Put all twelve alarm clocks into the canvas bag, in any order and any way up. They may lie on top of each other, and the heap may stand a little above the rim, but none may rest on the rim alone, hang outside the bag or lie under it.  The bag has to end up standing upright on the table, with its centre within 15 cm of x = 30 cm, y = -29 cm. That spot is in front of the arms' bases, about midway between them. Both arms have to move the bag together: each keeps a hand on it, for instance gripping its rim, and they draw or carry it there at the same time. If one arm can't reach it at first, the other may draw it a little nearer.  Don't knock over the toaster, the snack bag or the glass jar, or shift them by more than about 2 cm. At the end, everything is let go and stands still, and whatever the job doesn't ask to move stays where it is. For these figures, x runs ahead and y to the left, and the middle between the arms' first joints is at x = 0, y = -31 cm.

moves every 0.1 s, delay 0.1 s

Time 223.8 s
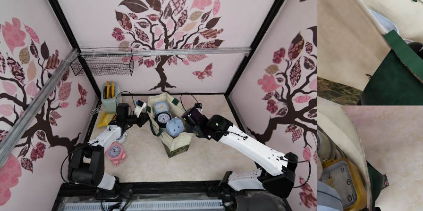C550 R540658347499578563599507493007 L481673370580539546559468426008

R512535490496504490495 L508531491495504498493
R513533491496504490495 L509529492496504498493
R513534491497503490495 L510530492496504498493
R513530491497503490495 L510526492496505498493
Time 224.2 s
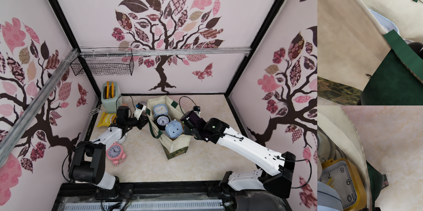C550 R539663346499578562599508493007 L481679369579540546559467426008

R514527491497503490495 L510523492496505498493
R514526491497503490495 L510522491496505497493
R514527490496503490495 L510523490495504497493
R514528490496503490495 L510525489495504497493
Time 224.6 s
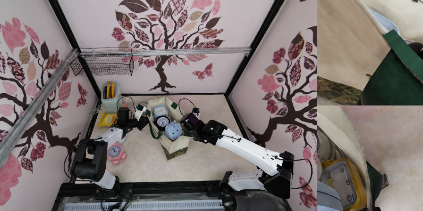C550 R539667347499578562599508492007 L481682370579540546559468426008

R514527490496503490495 L510524489495505498493
R514527490496503490495 L510523490495505498493
R514524490496503490495 L510520489495505498493
R514524489496503490495 L510519489495505498493
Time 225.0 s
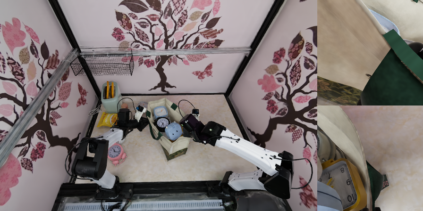C550 R539668347499578562599508492007 L481684370579539547559467426008

R514523490496503490495 L510519489495505498493
R514524490496503490495 L510519489495505498493
R514524490496503490495 L510519489495505498493
R514523490496503490495 L510519489495505498493
R514524489496503489495 L509519489495505498493
R514524490496503489495 L509519489495504498493
R514524490496503489540 L509519489495504498540
R514524490496503489540 L509519489495504498540
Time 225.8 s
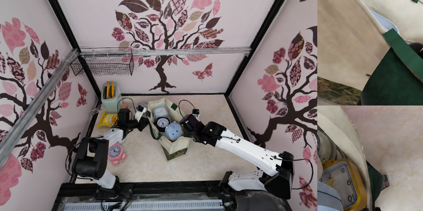C550 R539668347498578563599508493012 L481684370579538547559469426013

R515523491496505491530 L510524485492505499529
R517524495495509492500 L519535473484509500500
R515525495494508493500 L519540470481509500500
R512523494493507494500 L518541470480509501500
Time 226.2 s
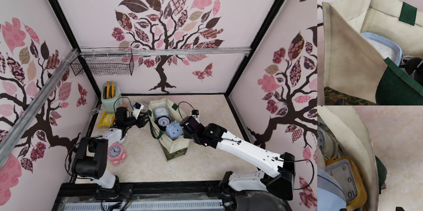C550 R539668346499576565600505495047 L478679375578531555562477425047

R510523493493506495500 L514540471480508501500
R509524493492505495500 L511537473481507501500
R509521492492505495500 L501533468482508501500
R508517492491503494500 L491530464484509501500
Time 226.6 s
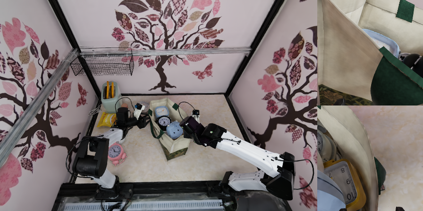C550 R540668346501575566600505493047 L479680374579531553560476424047

R508515492491503494500 L477527459482507501500
R509512492491502493500 L466523458480504501500
R509509492492502494500 L463518458479501501500
R509505492492502494500 L458527459471494501495
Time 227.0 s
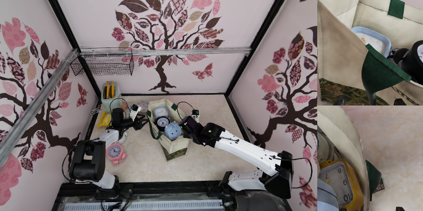C550 R540669346503576565600504492048 L473677370581530550557477421047

R509502492493502494500 L458536458463489500495
R508498492493502495500 L462541459459486499500
R507495494495502497500 L466542459457484499500
R505491495496503498500 L471542461456484498500
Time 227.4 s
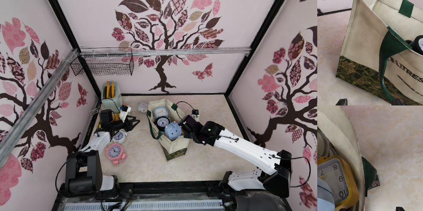C550 R541668345506579562600499492048 L460675365576535555564468431043

R503487498498503500500 L472541462455482498500
R502480500499502501500 L473539464456480498500
R500473502501501503500 L473538464456479498500
R499465504503500505500 L474538463456479497500
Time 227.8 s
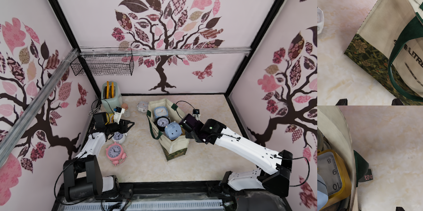C550 R543665343508581558600495493048 L451678361569545557573453449043

R500461505503498505500 L475538463456479497500
R503459506504494506500 L476537461456479497500
R505459506504489506500 L478536460456479497500
R508462506505486506523 L478535458456478496500
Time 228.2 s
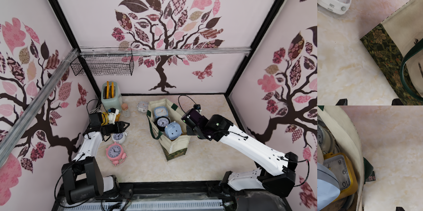C550 R542656344502580560600497501048 L443680359559556558579444474043

R507462505505484507523 L478535457456478496500
R504464505506482508512 L479536455456478496500
R501466507506482508500 L480536454456478495500
R499468507507481509500 L482537453455478495500
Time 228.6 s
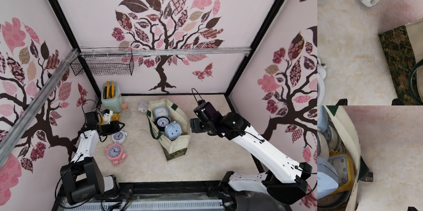C550 R547648344491580559599499517070 L436682357549566557580440501043

R497468508508480510500 L482538452454478494500
R497468508509480511500 L483537450454479494500
R496468508510479511500 L484536449454479494500
R495468508510479511500 L485534447454479494500
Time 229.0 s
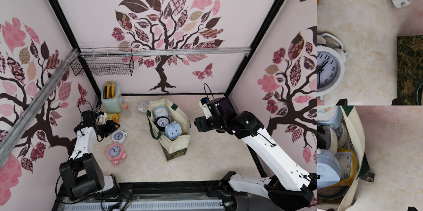C550 R549644344477579557594503534070 L428684355540576551576441528043

R494468508510479511500 L487533445454479493500
R494468507511478511500 L487531444455478493500
R495467507511478511500 L488530442455478493500
R495467506512478511500 L489529442454479493500
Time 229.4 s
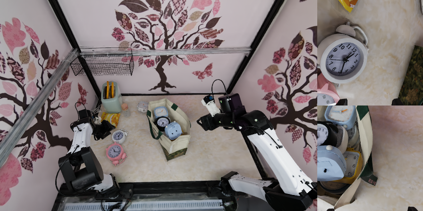C550 R551641345463576553586506551070 L421688352533584542566447553043

R495466505512478511500 L490527441454479492500
R495470503511477510500 L491526440454479492500
R495473502509477509500 L493524438454479492500
R494479501507483508500 L501520441460485492500
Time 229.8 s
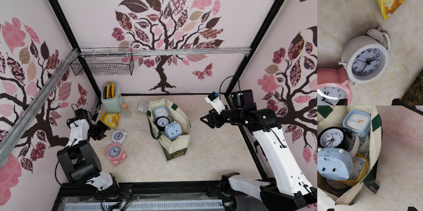C550 R553636347448569550574507567070 L413691350528591531552459574043

R494482500506484508500 L503518441461486491500
R496482499506485507500 L505516441462487491500
R498481501506487507500 L504515442462487491500
R497483502505490506500 L508513444466490491500
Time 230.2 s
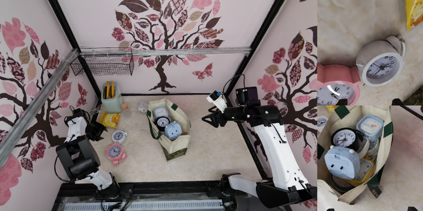C550 R553633347438566543562507578070 L408693347526594522541469586043

R497485501504491506500 L510512444467491491500
R498485501504492507500 L511511444467492490500
R500484502504492507500 L510511444466491490500
R500485502504492507500 L510511444466491490500
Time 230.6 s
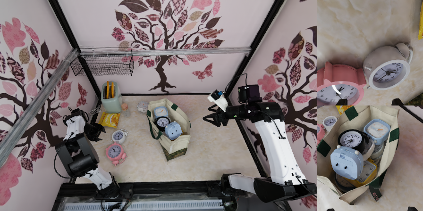C550 R553632347433563539554507584070 L406694346525595517533475591043

R499485502504492506500 L511509443466491490500
R498486501503495506500 L514508445468494490500
R498487501502497505500 L516506446470496490500
R498488501502499505500 L519506447472498490500
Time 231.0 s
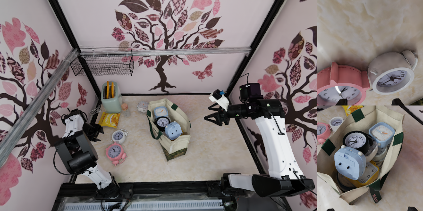C550 R553631347429561535548506587070 L404696345525596513526481595043

R499488503501500505500 L519505447473498490500
R499489503501501505500 L519505448474499490500
R499491503501501504500 L519505448474499490500
R499494502 L520504451475499489500
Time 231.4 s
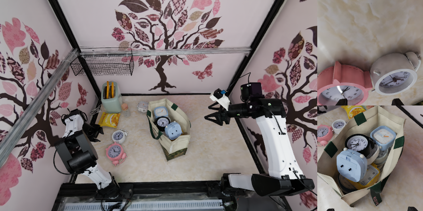C550 R553629346427559535547506588070 L403696343525596510525484595043

R500496502 L521502455478500489500
R501497502 L522499461481500490500
R500499502 L521496466484500491500
R500500502 L519495471487500491500
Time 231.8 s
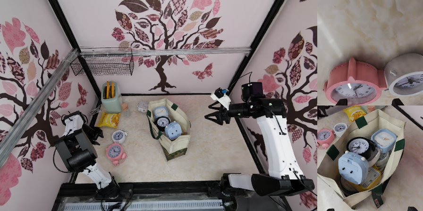C550 R553628346426558535547507588070 L404698338527596501524493597043

L516495477489500492500
L513495481492500494500
L511496486494500495500
L508497490495500496500
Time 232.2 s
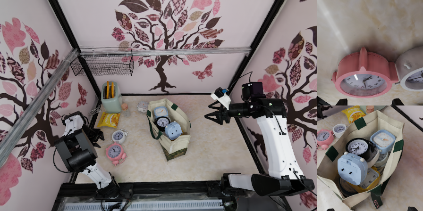C550 R553628347426557536547507588070 L407698334531595494524499597043

L505497494497500497500
L503498497
hold
hold
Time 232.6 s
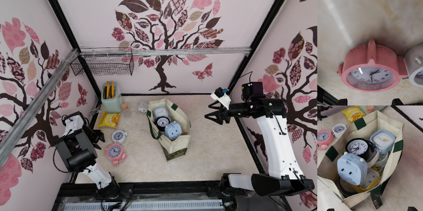C550 R553628347426557536547507588070 L408697331534594490524502597043

L499500502
L499500502
L494509504
L490519506
L493532505
L498538505
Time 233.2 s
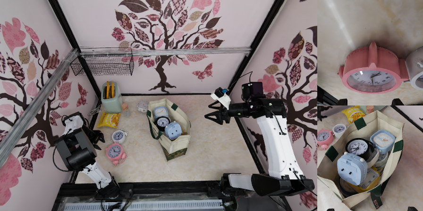C550 R553628347426557536547507588070 L408698331535593489523503597043

L500531504503502502500
L501526507504502503500
L501523508505501503500
L503523506504501502500
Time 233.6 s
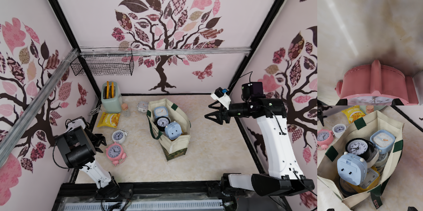C550 R553628347426557536548507588070 L408708330535593488523504597043

L502517506503501502500
L502515507503501502500
L502513507503500502500
L504514505
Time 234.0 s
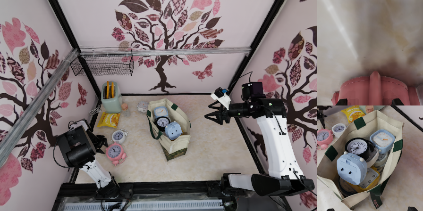C550 R553628347426558536548507588070 L409713330534593489524502597043

L504514504
L504514504
L504513504
L504512504
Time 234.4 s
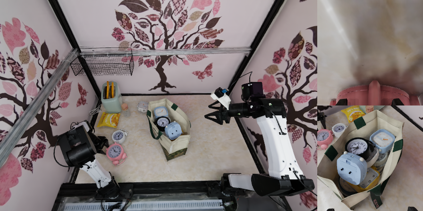C550 R553628347426558536548507588070 L410716330534594490524502597043

L503509504
L503506504
L502504504
L502504503
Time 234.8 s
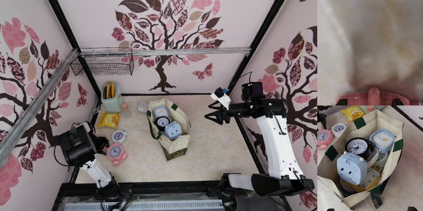C550 R553628347426558536548507588070 L410717330533594490524502597043

L502504503
L502504503
L502503503
L501502502
hold
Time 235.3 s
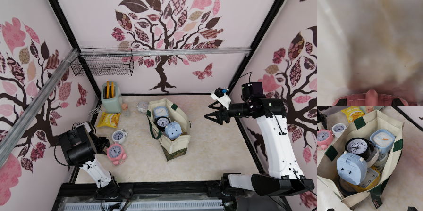C550 R553628347426558536548507588070 L411718331533594490524501597043

hold
hold
hold
L500500499499500500460
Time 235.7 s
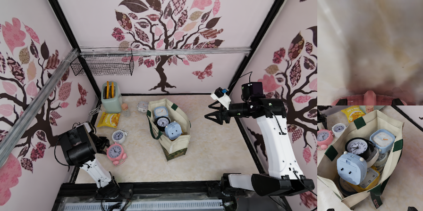C550 R553628347426558536548507588070 L411718331533594491524501597043

L500500500500501500460
L500500499500501500479
L500500499500501500489
L500500499500501500489
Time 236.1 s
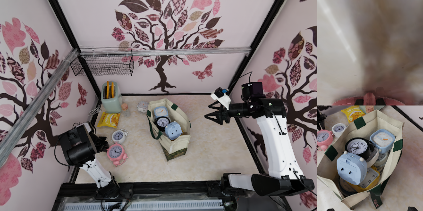C550 R553628347426558536548507588070 L411718331533594491524501597012

L500500499499501500489
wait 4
L500489496499500499490
L499478492498499499490
L499461489
L499446490
L503429493504501501490
L510421494506503500490
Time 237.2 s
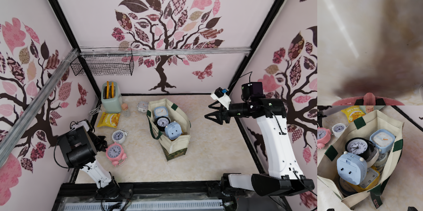C550 R553628347426558536548507588070 L411710330534593489524503597012

L525422501509506498490
L538427507512509495490
L550433514515511492490
L553436518517511491490
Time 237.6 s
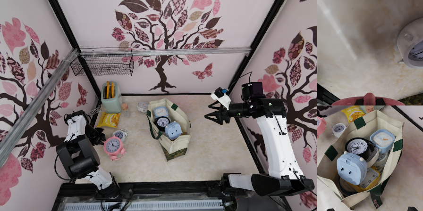C550 R553628347426558536548507588070 L416689333531595496532493595012

L554438523519511490490
L554438527521511490490
L555439528522511490490
L555439528522510490490
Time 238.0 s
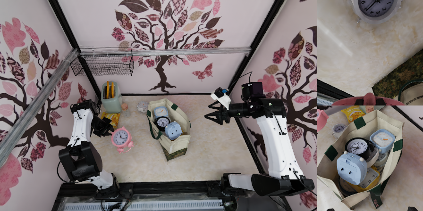C550 R553628347426558536548507588070 L431674341537593506546476585012

L555439528523510490490
L555439530523510489490
L556442532524511489490
L556444535524511489490
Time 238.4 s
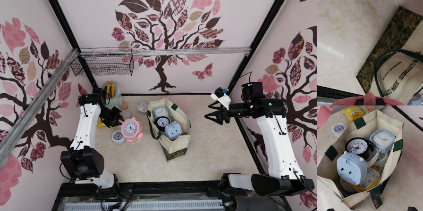C550 R553628347426558536548507588070 L447658350544588517556458571012

L551453535522510489490
L544459534521509490490
L539461532521508490490
L527468525517505492490
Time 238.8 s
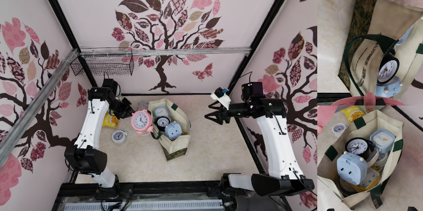C550 R553628347426558536548507588070 L462649358552582524562445556012

L529467526518506491490
L533466527519507491490
L538464531522509491490
L544465533524511490490
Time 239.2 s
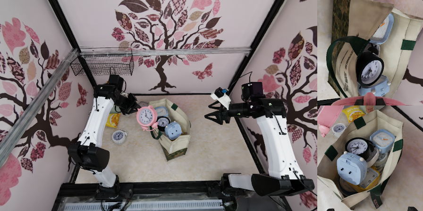C550 R553628347426558536548507588070 L469646363555579528564439547012

L544466534525512490490
L538467532524511491490
L539470533526511491490
L541472533528513490490
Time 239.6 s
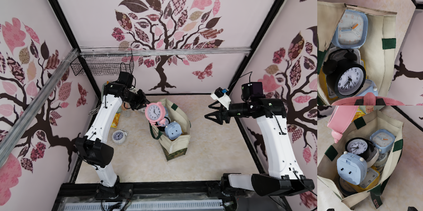C550 R553628347426558536548507588070 L482644371561573531566431531012

L537473530527512491490
L539481530527513491490
L540487530527514491490
L536486527525513492490
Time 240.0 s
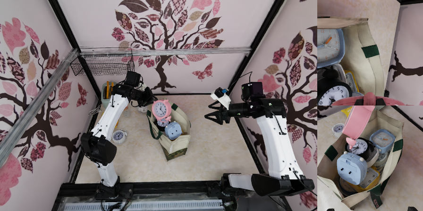C550 R553628347426558536548507588070 L492644378567566535566426512012

L538487526527514491490
L539488525529515491490
L535492522527514492490
L535506518525514494490
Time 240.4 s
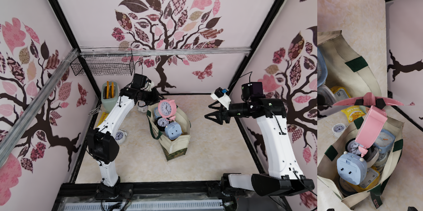C550 R553628347426558536548507588070 L502646384575556536562422492012

L533519515524514496490
L531527512521513497490
L523513508520511495490
L514506504519508496490
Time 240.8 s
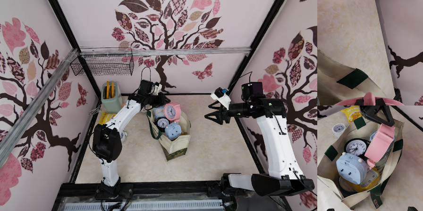C550 R553628347426558536548507588070 L510655386580551533559423476012

L508512503514505498490
L506503504513504497490
L506492505513503496490
L505489505513503495490
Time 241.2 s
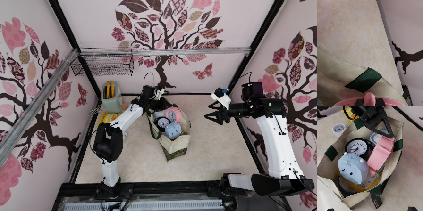C550 R553628347426558536548507588070 L513664384582549531557425468012

L504491504512503496490
L503494503511502497490
L502497502509502498490
L501500501508501499490
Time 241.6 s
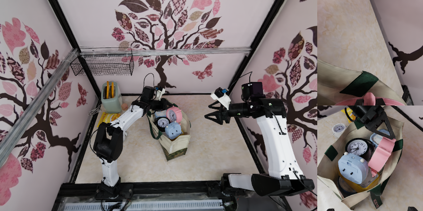C550 R553628347426558536548507588070 L515664385584545531554425462012

L499499502507501499490
L498498502506500499490
L497493504506500499490
L497493504506500499490
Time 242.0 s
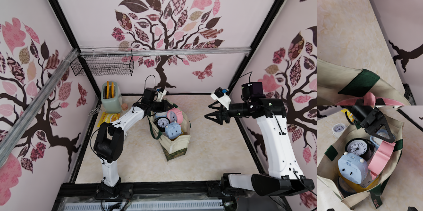C550 R553628347426558536548507588070 L516666384584545530554425460012

L497492504506500499490
L497492504506500499490
L497492504506500499490
L497492504505499499490
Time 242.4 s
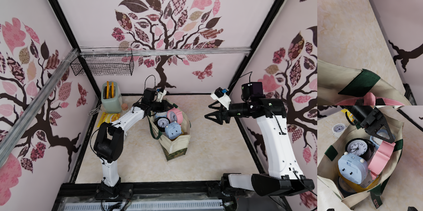C550 R553628347426558536548507588070 L516666384585544530553426459012

L497492504504499499490
L497492503503499499490
L497492503503499500490
L497492503503499500490
